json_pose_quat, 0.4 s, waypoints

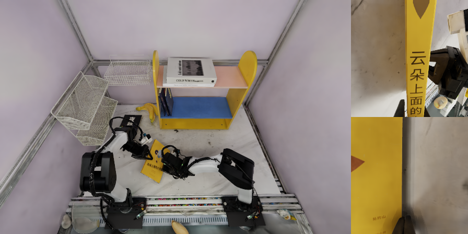R 193 106 13, 29 48 -83, -20 -82 -54, 0. L 222 191 101, -15 -63 -76, -22 -73 65, 9. Camera -117 50 893, 63 -1 -78, -1 -100 0
{"right": {"position": [0.193, 0.106, 0.013], "rotation": [0.268, -0.947, 0.135, -0.113], "gripper": 0.000}, "left": {"position": [0.222, 0.191, 0.101], "rotation": [0.344, 0.929, -0.129, -0.032], "gripper": 0.009}}

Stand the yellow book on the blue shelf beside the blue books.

{"right": {"position": [0.184, 0.086, 0.028], "rotation": [0.266, -0.948, 0.130, -0.112]}, "left": {"position": [0.228, 0.204, 0.140], "rotation": [0.360, 0.923, -0.134, -0.029], "gripper": 0.000}}
